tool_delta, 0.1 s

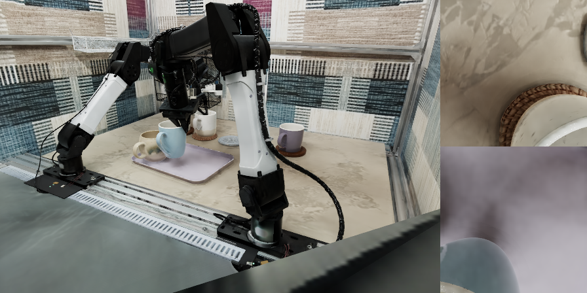R -109 261 785, 9 95 29, 97 -2 -24, 7. L -65 301 1123, 41 91 9, 22 -1 -98, 8. Camera 395, 0 38 93, 100 0 0

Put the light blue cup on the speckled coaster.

R499499503500499500493 L500500500500500500492
